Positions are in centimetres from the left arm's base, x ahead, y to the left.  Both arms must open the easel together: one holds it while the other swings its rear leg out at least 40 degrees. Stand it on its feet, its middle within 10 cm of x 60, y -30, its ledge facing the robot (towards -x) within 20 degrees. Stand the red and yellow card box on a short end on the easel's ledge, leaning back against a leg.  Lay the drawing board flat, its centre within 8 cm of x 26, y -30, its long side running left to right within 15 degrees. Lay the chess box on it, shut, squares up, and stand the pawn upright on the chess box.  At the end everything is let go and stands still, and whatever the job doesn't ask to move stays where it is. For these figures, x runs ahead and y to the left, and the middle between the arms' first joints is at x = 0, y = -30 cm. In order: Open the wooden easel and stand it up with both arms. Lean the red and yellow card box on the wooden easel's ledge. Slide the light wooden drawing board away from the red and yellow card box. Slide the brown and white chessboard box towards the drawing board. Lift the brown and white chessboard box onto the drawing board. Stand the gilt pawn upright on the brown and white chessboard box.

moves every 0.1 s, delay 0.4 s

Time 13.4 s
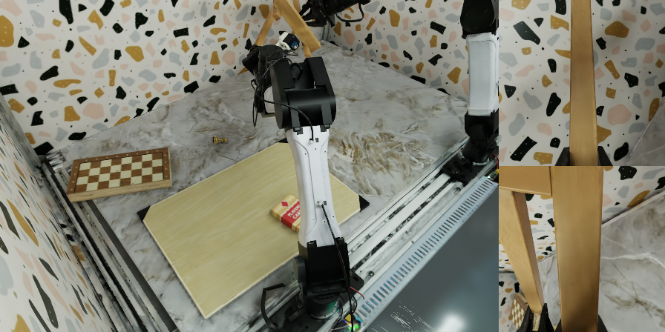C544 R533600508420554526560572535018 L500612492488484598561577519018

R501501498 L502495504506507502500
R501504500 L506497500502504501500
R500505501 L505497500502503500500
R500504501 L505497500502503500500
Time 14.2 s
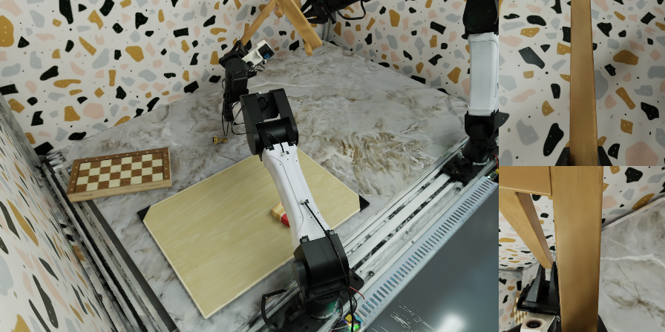C544 R534597507419553525558572537018 L493613501509467594560577521018

R499503501 L503495499
R499503501 L503495499
R499502500 L502495499
R499502501 L501495499
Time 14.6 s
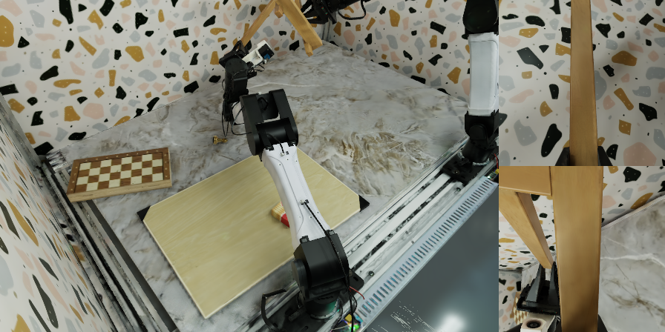C544 R534597507419553525559572536018 L493614501510467594561577521018

R499502501 L501495499
R499502501 L500495498
R499502501 L500495498
R499502501 L500495498502500501540
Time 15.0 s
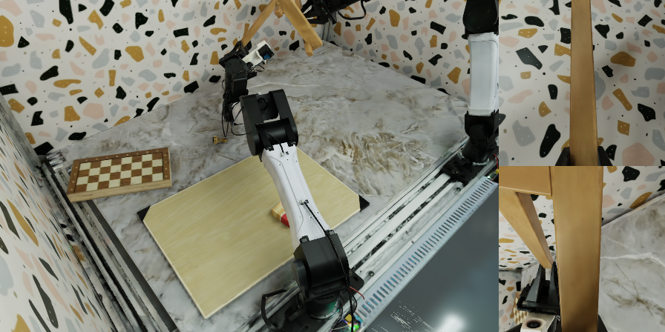C544 R534598507419553525559572536018 L493614501510467594561577520018

R499503501 L500496498502500501540
R499502501 L497503494499499500540
R498499502 L494514491495498498533
R498497502 L495521472491496495524
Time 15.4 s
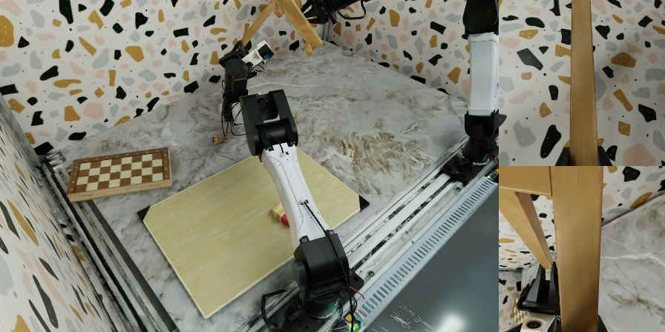C544 R534598507419554525559572535018 L493612501511464593560577522035

R498497502 L495514454490495493508
R495500501507500500490 L498501440488489487500
R492503500512500498490 L500488436489483482500
R488508498518500495490 L503490437486479478500
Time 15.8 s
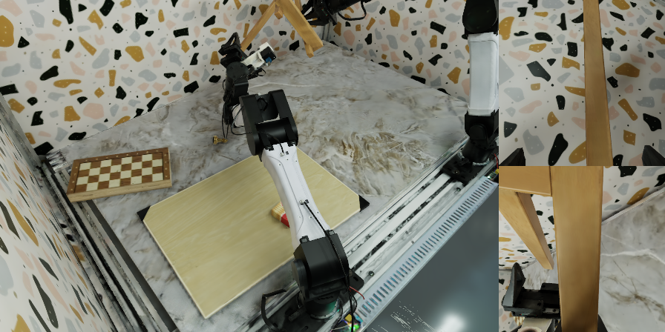C544 R534599507420555524560572534018 L495616497513465593560577521089

R487511497523501492490 L505500440483477476500
R487510498527502492490 L509513441480477474500
R488508502530502492490 L506524441476476473500
R489505504531503492490 L503533439473475472500
